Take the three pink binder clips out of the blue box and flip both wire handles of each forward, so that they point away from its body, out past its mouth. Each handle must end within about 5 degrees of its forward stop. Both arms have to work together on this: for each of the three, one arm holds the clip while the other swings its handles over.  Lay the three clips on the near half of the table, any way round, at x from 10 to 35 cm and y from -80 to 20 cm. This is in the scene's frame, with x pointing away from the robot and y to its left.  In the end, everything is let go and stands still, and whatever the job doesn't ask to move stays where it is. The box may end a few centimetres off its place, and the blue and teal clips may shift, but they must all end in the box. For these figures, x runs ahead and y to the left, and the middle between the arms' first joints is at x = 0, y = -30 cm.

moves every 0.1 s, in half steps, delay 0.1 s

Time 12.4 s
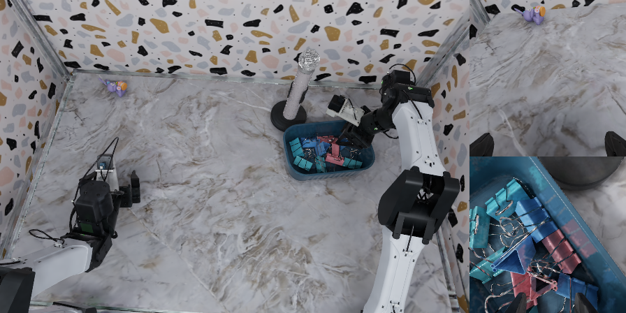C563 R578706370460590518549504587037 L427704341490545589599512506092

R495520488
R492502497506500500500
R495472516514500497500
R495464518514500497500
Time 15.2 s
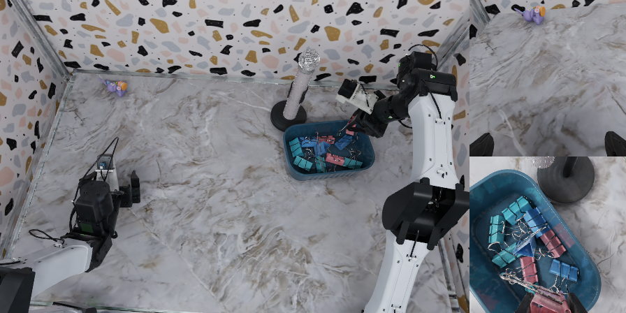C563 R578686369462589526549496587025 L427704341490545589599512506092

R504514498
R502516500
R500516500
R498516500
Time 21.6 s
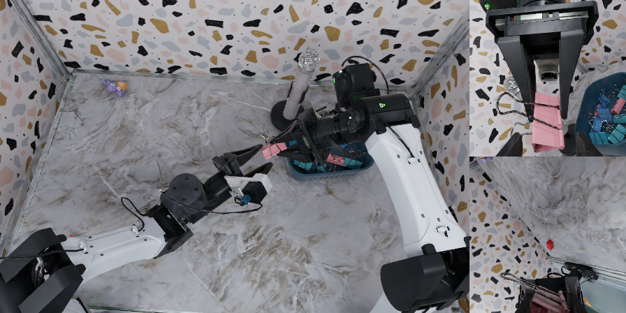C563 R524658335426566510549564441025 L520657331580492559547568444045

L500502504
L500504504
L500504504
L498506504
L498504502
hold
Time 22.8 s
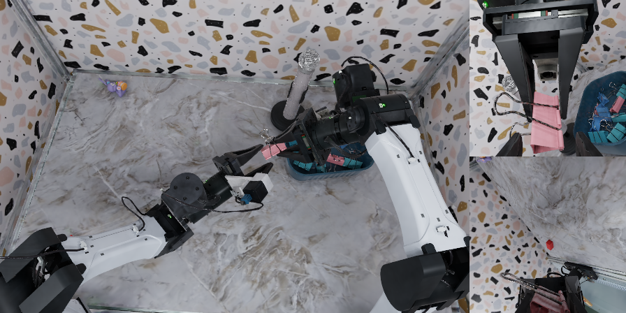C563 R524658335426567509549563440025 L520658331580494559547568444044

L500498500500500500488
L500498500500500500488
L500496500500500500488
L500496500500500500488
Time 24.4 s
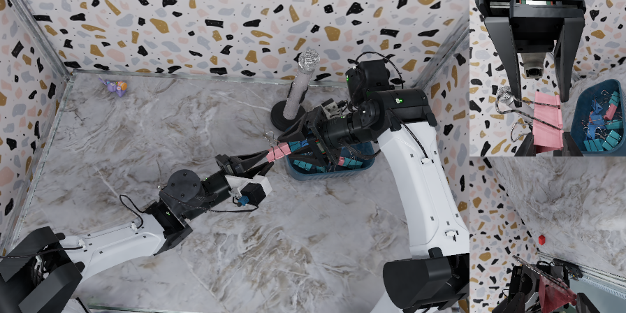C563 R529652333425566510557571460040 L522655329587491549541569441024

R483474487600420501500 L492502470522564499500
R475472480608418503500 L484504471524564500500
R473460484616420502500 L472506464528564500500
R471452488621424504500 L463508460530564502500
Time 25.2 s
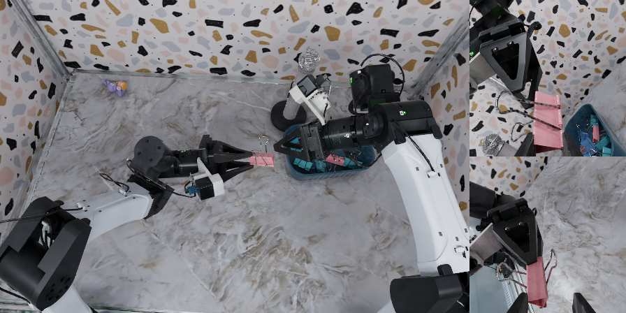C563 R523649331418556512549558565033 L512656327599487498509581443024

R482482493526484506488 L491518493504512502500
R492482497516492505488 L498514498
R496480494510494505488 L498514506
R497482492506496506490 L499514508
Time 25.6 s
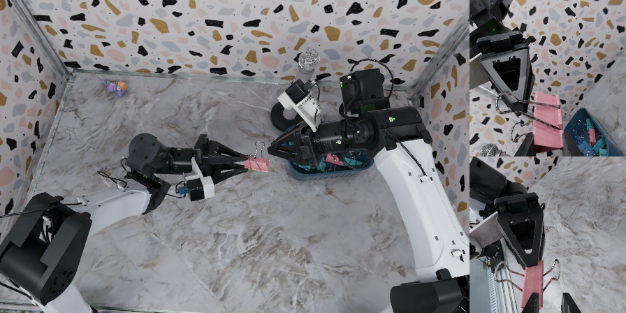C563 R520649330417554512543550575014 L510656325599488490504584446024

R497482490504496506494 L499514510
R497482490504496506500 L499516512496496500500
R497484492504498506500 L499514510496496502500
R498488494 L499510508
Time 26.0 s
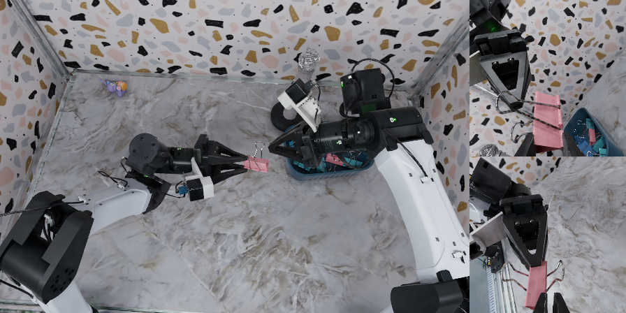C563 R520648330416553511541549577004 L510657325599489490504584446024

R500494498 L500504504
L500504504
R500504502 L500504504
R500504502
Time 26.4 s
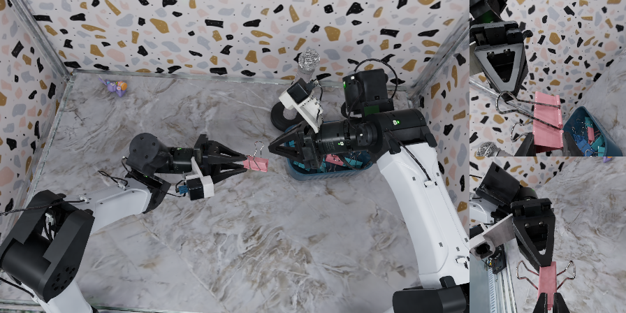C563 R520646329415551512540548578004 L510658326599489490504583445024

R500504502
R500504502
R500504502
hold
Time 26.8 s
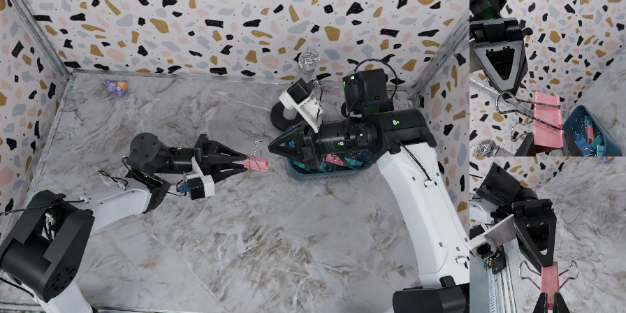C563 R520646329415551512540548578004 L510658326599489491504583445024

hold
hold
hold
R483510509502502498500
R465518516508506497500
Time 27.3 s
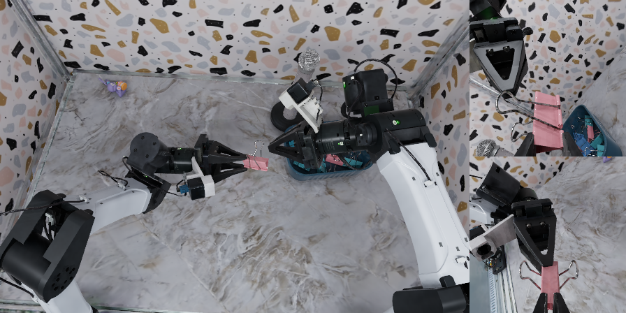C563 R519647329415551512540548578003 L510658326599489491504583445024

R453526515506504498500
R455524511506502498500
R471508512508504497500
R485504509508504497500
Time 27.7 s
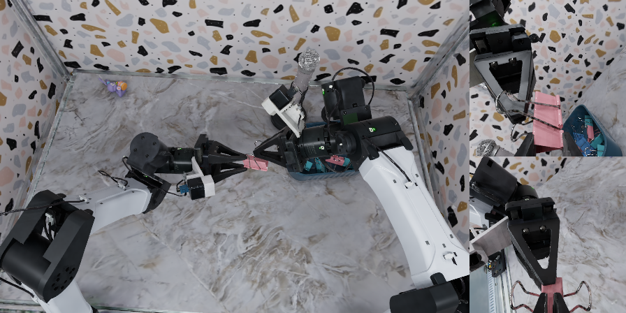C563 R511652329415551510539549578003 L510658326599489491504583445024

R495504508506504498510
R500500504506504498510
R502496504508504497534
R502492504510504497529
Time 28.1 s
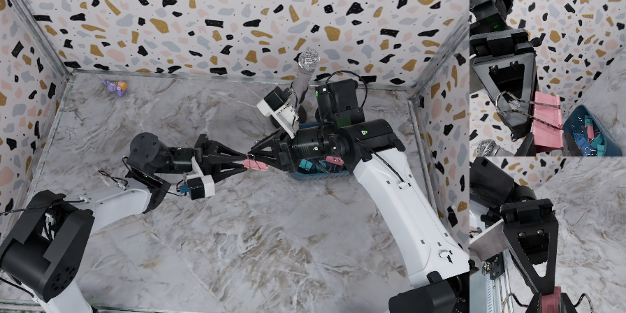C563 R511654330415552510540550577019 L510658326599489491504583445024

R501488508514504501528
R499488512516504503513
R496498506518506507507
R496506500521508511500
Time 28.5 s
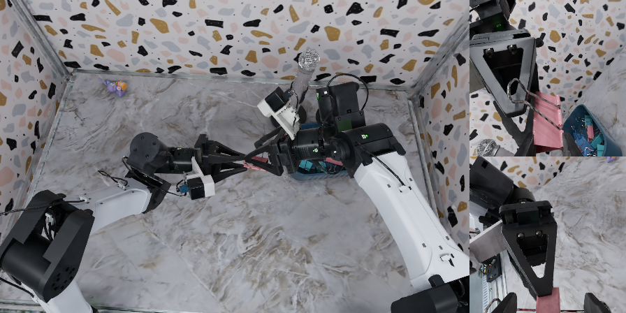C563 R511654330414550513540547579052 L510658326599489491504583445024

R501516486519510517500
R501518482519512519500
R501518480520514523500
R499514484520514525500 L500496500
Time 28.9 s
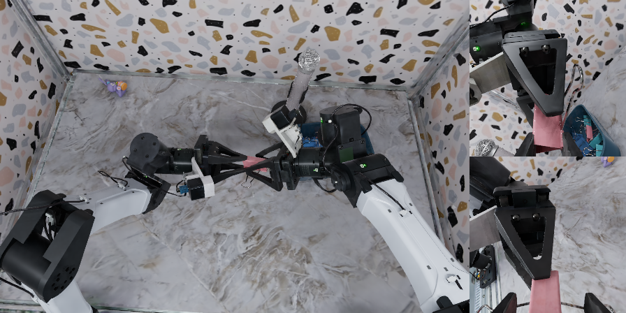C563 R512661326412544520541546579053 L510659326599489491504583444024

R497516484516512523495 L500496500
R497516484513510519495 L500496500
R497512490511508515494 L500496500
R497508490509506511500 L500496502
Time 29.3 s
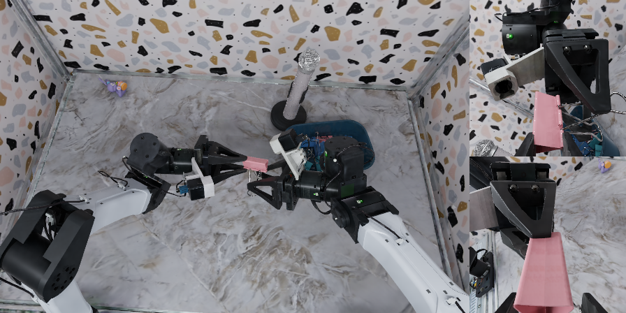C563 R512668320410535526541548578048 L510659326599490491503583444024

R498496500509506507500 L500496500
R498486504510504505500 L500496500
R498480506510504503492
R498482506510504501492
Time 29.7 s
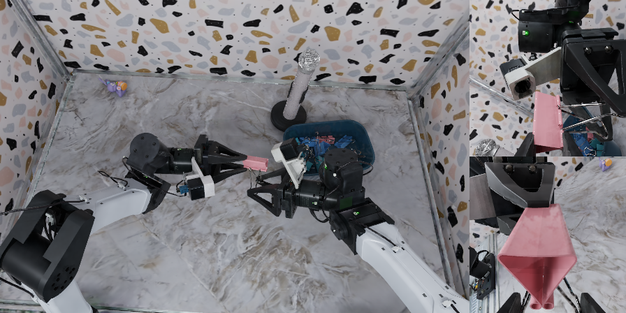C563 R512671319409532527541550577043 L510658326599489491504583445024

R498484506510502501484
R498486506510502501484
R499486508510504501484
R498486506508504501484
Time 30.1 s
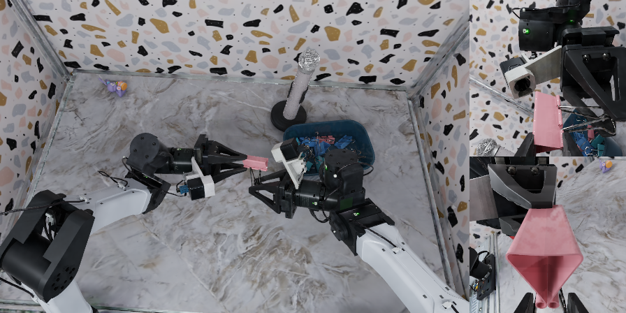C563 R512670319409532527540550577024 L510658326599489492505583445024

R500488506508504499486
R500490506506502500491
R500494506
R500496504
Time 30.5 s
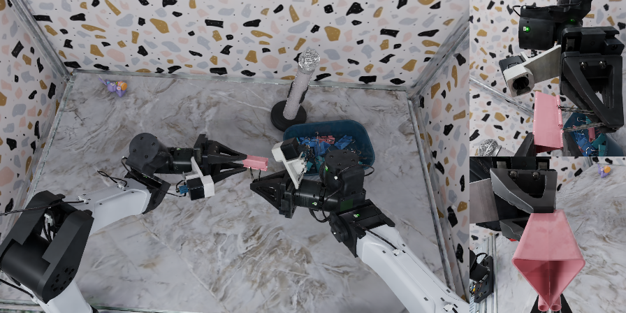C563 R512669319409531529541548578006 L510658326599489492505584445024

R500496504
R500496504
R500496504
R500496504
R500496504
R500496504
R500496504
R500496504
R500496502
R500496502500500500518
R500496500500500500518
R503504492498496500511
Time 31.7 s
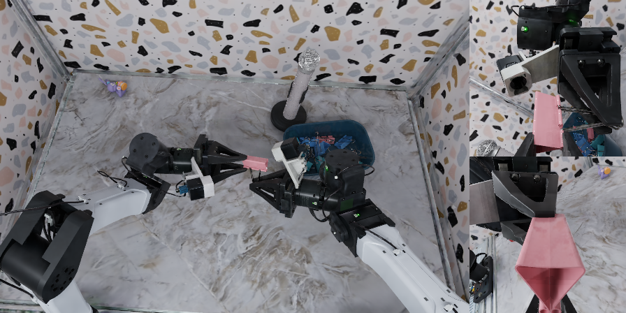C563 R512668319409530529541547578017 L510658326599489491504583445024

R505516480492494499500
R526518472488494495500 L502500502498498498500
R546518467484498495500 L502502504
R573518485475512490500 L503518508488496505500
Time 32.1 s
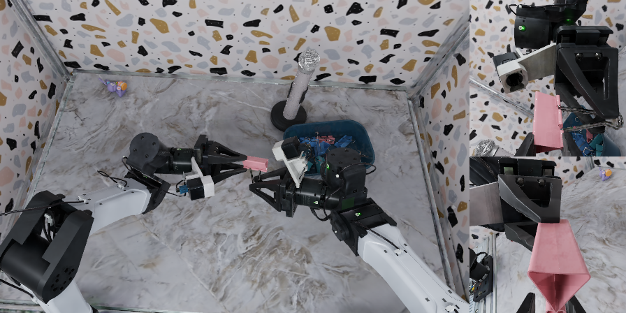C563 R514668319409531529541546579023 L510658326599489491504583444024

R584520500469524486500 L503532516479492509500
R585540536454536475500 L503576514455488521500
R582558565442546468500 L503612510438484532500
R586584585431554458500 L496650496423480543500
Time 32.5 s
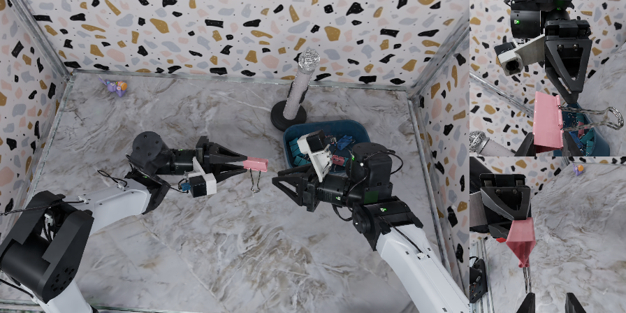C563 R527666326418541540557550565023 L510665327600496495500574432024

R594610586421562453500 L491668483415478550500
R611626569414566448511 L481672461417480554500
R624626552414566444512 L472668446419482553500
R638622531414566438507 L466646438431486549500
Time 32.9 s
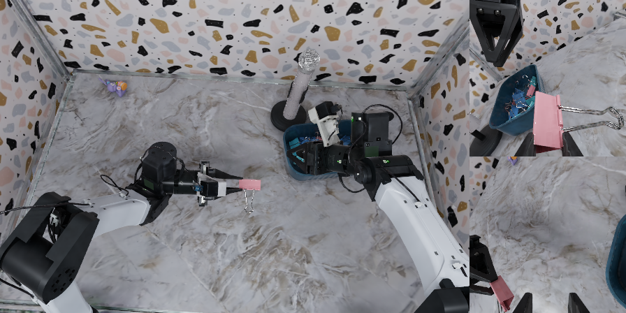C563 R541677345443570544582549529033 L507691323598521502494538408024

R647622512412564436500 L464628434443488544500
R650614498418560435500 L470602444458492533500
R650606490422556437500 L477586453470494524500
R629600487434546446500 L486568469481498515500
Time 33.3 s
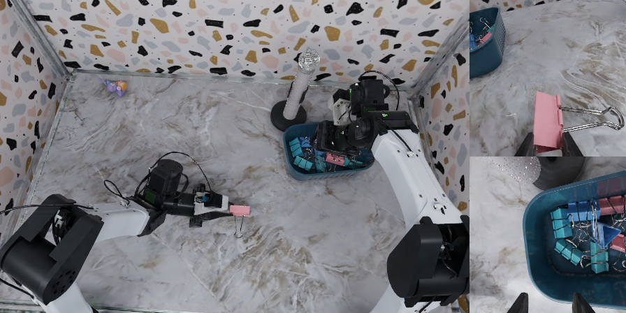C563 R561690356479593531596525491034 L502708315592540500494513401024

R607592489445536456500 L490566477485500511500
R572586469454524471500 L495554480489500509500
R547576457463516480500 L497538482492502505500
R527556450469510488500 L501520486
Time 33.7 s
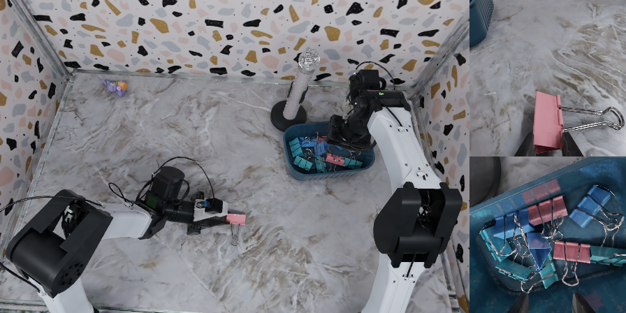C563 R573700360497598518597507476034 L501716313590544498495506400024

R515544455476508494500 L501514490
R511542455476506496500 L501514488498502500516
R509542457476506498500 L501514486498504500516
R509540457476506498500 L497516480494506502511
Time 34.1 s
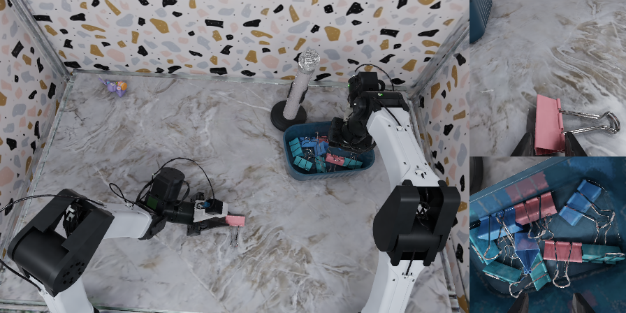C563 R574700360499599517597505475034 L501716313590544498495507400033

R509540457476506498500 L490518473490508505500
R509540457476506498500 L474510468484506507500
R509540457478506497500 L460498467481504509500
R507536461480504497500 L453454487487494509500
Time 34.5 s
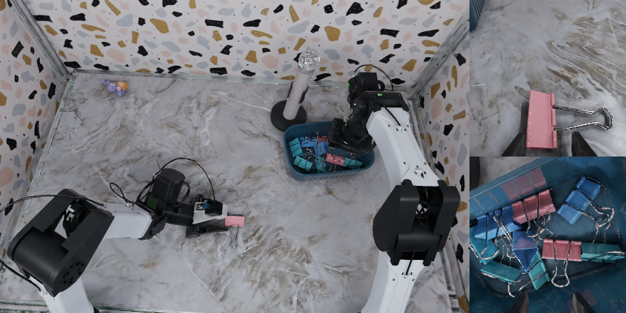C563 R574702358500599514596504473034 L499718311588548495494500400039

R504524472486502499500 L453414511492484507500
R501508488492502499500 L443400546497466508512
R500500496 L433406579497448512512
L426432593493438514506
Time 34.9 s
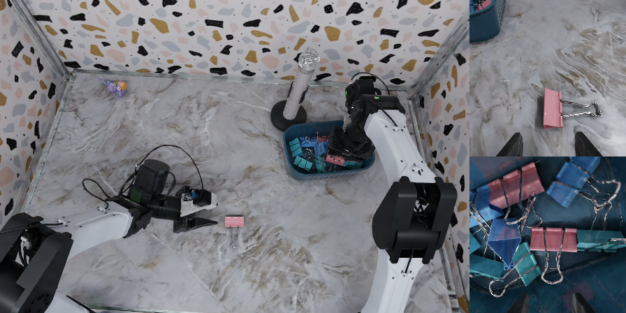C563 R575706354501600507596501472034 L492704316587549505505502400047

R498494504 L426450593493438514500
R498494506 L446474564493454511500
R498494506 L465484542494470506500
R498494506 L481492521496484504500
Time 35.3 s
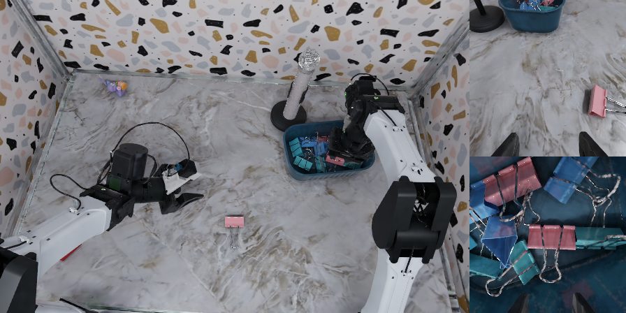C563 R575706353501600506596501471034 L482696329579555529533501406050

R498494506 L491490515500492502500
R498494506 L495488512
R498496504 L497486510
L497486510
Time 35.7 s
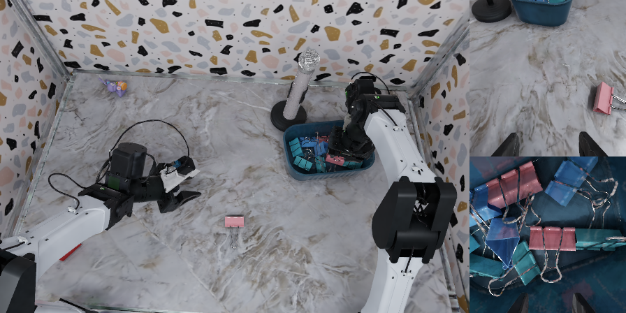C563 R575705354501600507596501471034 L481696329577557530536500407050

L499484510
L499486508
L500488504
L500494502
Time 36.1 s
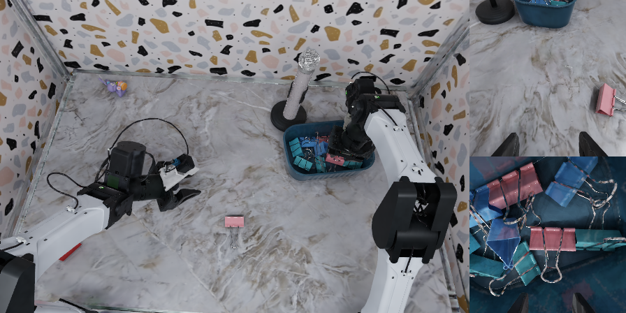C563 R575705354501600507596501471034 L481695330577556531537501407050

hold
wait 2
R504508506502500500500
R507516514504500500500
R507524514
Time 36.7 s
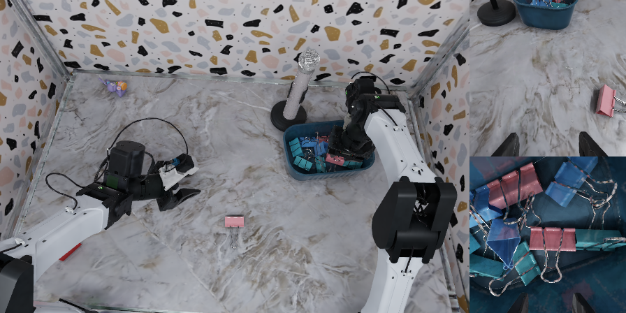C563 R575705355501600507596501471034 L481695330577556531537501407050

R505534510
R504538502
R504540496498498500500
R504534494
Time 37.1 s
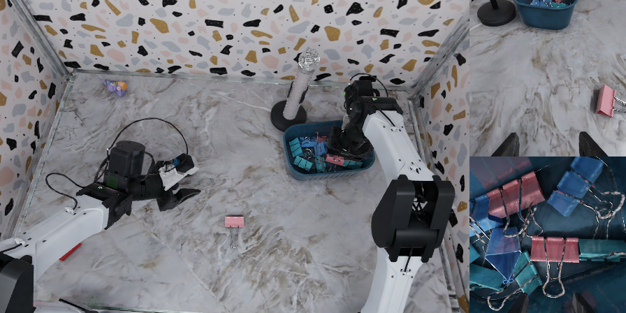C563 R575708356501600509596502471034 L481695330577556531537501407050

R504528496
R504524496
R504520496498500500500
R504518496496500500494
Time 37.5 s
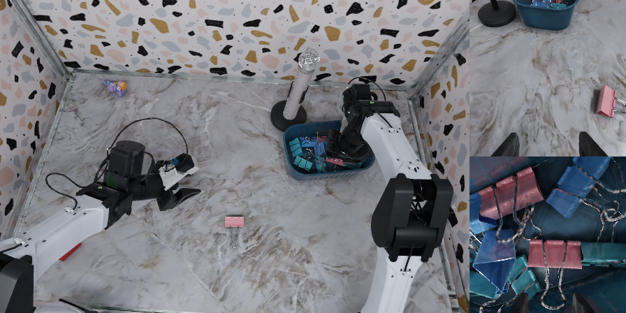C563 R575711356501600509596502472034 L481694330577555531537502407050

R504518494496500500494
R504516494496500500488
R504512496498500500488
R504510496498498500488
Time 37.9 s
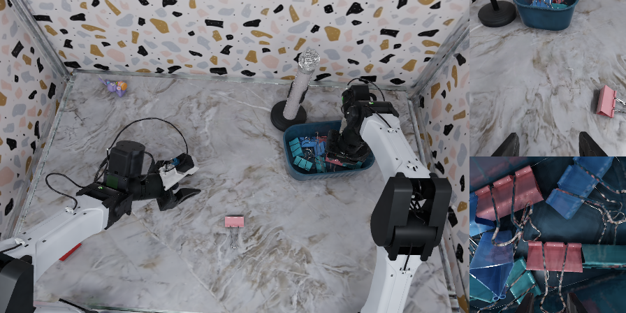C563 R575712356501600508596501472020 L481694330577555532537502407050

R504510496498498500489
R504510494498500500489
R503510490496500500494
R503504482492498501494
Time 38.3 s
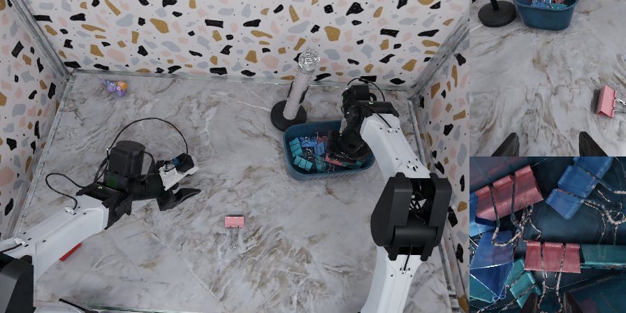C563 R575712356501600508596501472019 L481694330577555532537502407050

R504500474490498501494
R508476463486498501504
R511454453482500501500
R511420451482500501500
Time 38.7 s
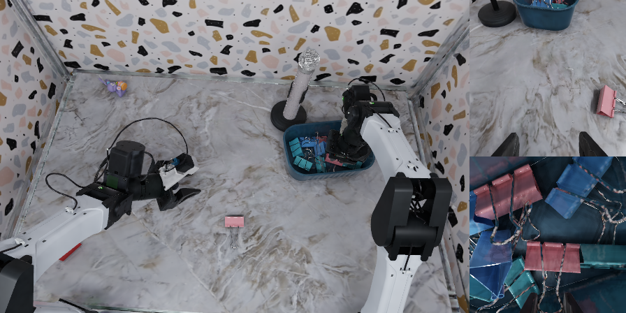C563 R576712355501600506596501472019 L481694330577555532537502407050

R507388461488500501500
R505368484498498500500
R506364500506498500500
R504394504508498499500
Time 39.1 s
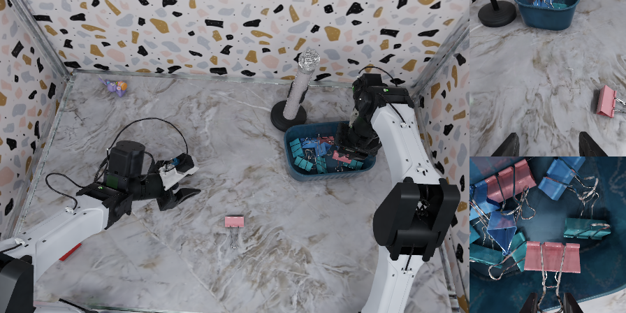C563 R577697353501600504596501471019 L481694330577555532537502407050

R502434498502498500500
R501478484494498500500
R499496484492498501500
R499496486
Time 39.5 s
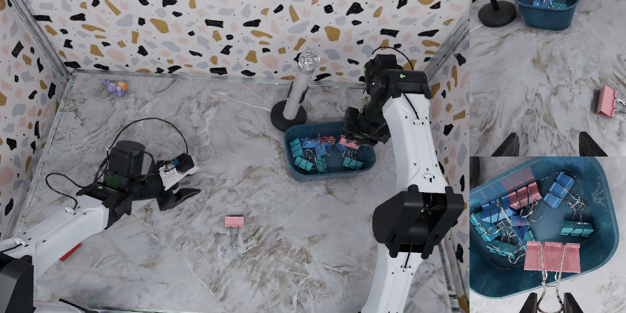C563 R578687355501600509596502471019 L481694330577555532537502407050

R497494492
R498494494
R498492494
R498492496
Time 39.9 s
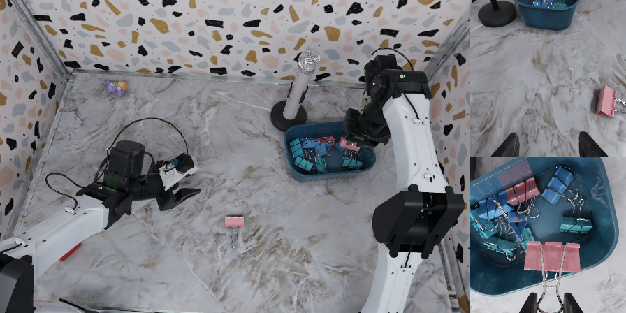C563 R578687354500600507596502471019 L481694330577555532537502407050

R498492498
R498492502
R498494502
R498496502
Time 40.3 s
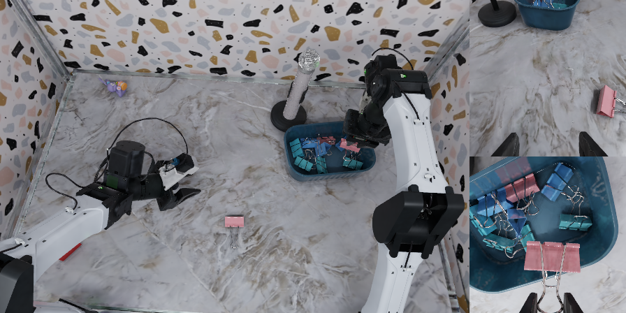C563 R578686354500600507596501472019 L481694330577555532537502407050

hold
hold
R485494519512494503500 L498498506500496500500
R472488538523488509500 L499496512502494500500
R433478516531472516500 L504482526508488499500
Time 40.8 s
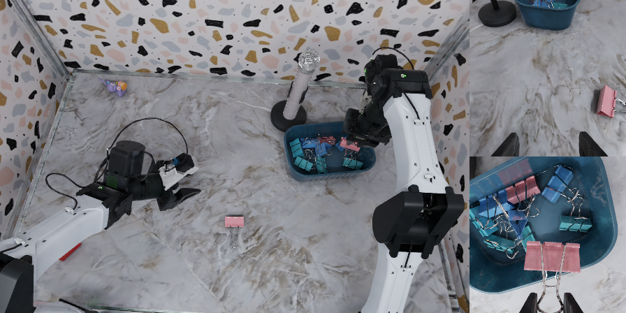C563 R578686355500600508596502472019 L481694331577555532537502407050

R393462487536458522500 L508470538516484499500
R347438460542442527500 L524444553526480496500
R319412464554434532500 L536420562534478494500
R310410476561426536500 L550398565539478487494
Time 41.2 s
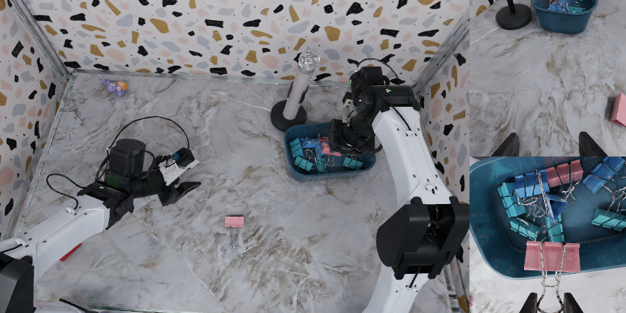C563 R563686349490598515599511492019 L481692335574554541544507411050

R309422485559422538500 L554388565543476483494
R312434502557420538500 L554396555539476481500
R314438512555420538500 L553404543535478480500
R335444521548428535500 L544426531527484482500
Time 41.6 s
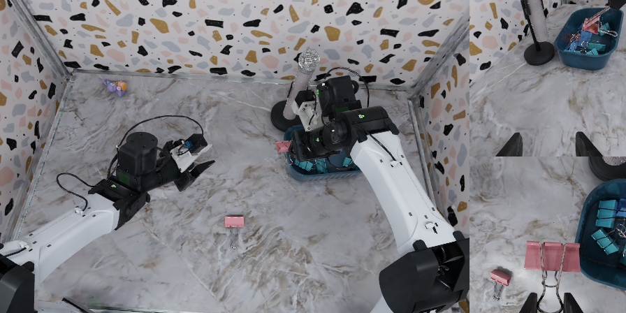C563 R535677344466589529591524534020 L490678343573540556553520417045

R353448524542438531500 L536442522521488487500
R397460523532456524500 L523458517513492489500
R429472525523470519500 L517468511510494493500
R461478517515482513500 L511476507508496493500
